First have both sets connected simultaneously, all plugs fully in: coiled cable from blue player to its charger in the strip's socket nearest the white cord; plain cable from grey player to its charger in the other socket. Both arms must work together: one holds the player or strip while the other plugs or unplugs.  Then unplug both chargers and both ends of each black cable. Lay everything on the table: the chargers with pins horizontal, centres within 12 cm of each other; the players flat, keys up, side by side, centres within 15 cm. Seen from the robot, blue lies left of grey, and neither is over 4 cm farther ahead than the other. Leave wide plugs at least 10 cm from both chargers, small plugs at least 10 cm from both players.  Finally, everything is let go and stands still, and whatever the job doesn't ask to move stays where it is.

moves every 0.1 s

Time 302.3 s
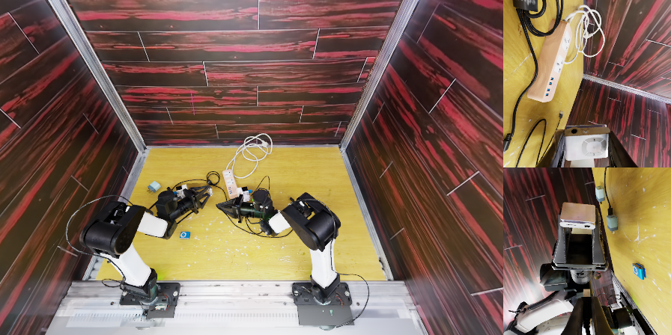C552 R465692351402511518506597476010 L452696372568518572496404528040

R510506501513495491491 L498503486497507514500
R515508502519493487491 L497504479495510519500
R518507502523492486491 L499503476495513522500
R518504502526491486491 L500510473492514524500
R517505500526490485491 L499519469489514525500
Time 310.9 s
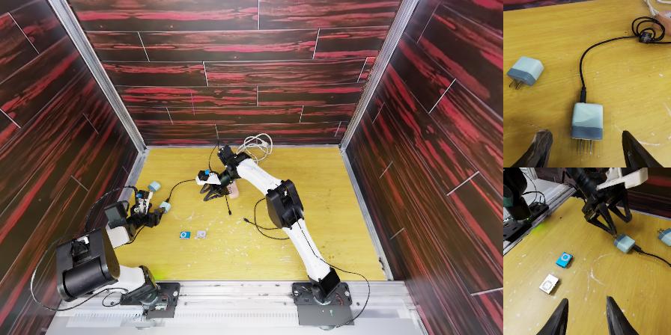C552 R448691361422549460455501589037 L395709360524555580596499472067

L504515511499503499500
L504517513500503500500
L505514512501504500500
L505509512503504501500
L504507512503503501500
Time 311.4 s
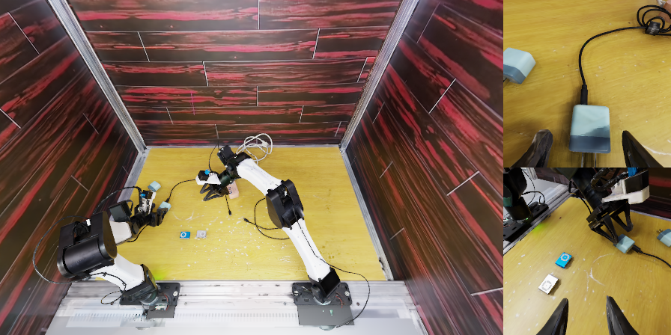C552 R448691361422549460455501589037 L395716363527557578595497469067

L505506509503503501500
L505505507502503501500
L504505505
L504507504
L504509502
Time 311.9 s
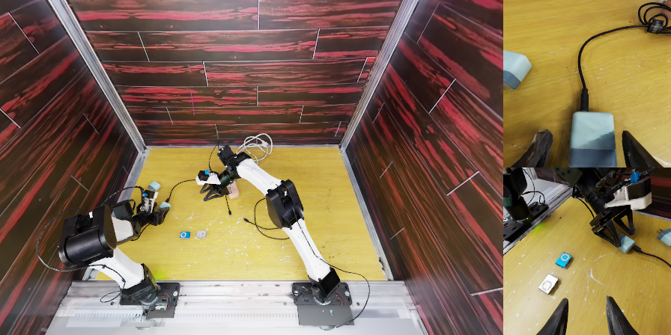C552 R448691361422549460455501589037 L395719365528556578595498468067

L504508501
L504505500
L504503500
L505503499
L505504498
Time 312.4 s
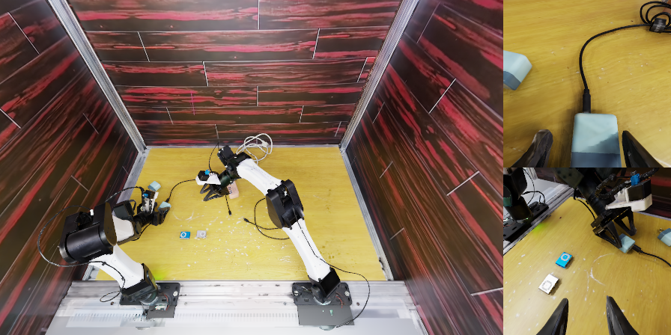C552 R448691361422549460455501589037 L395719366528555579595499468067

L505504498499501499460
L504504497499501499460
L503504497499501499460
L502503497499500499460
L502503497499500499460
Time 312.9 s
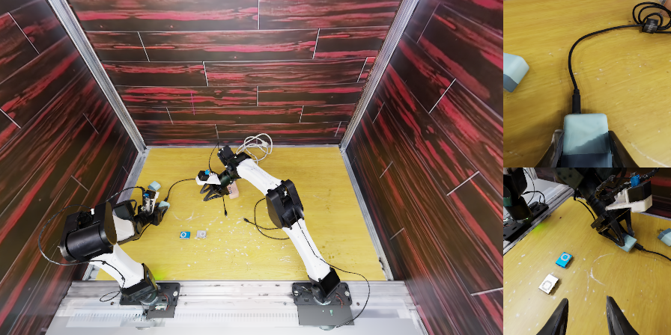C552 R448691361422549460455501589037 L396719366528555579594499467041

L502503497499500499460
L502503497
L502503497
L502503497
L502503497
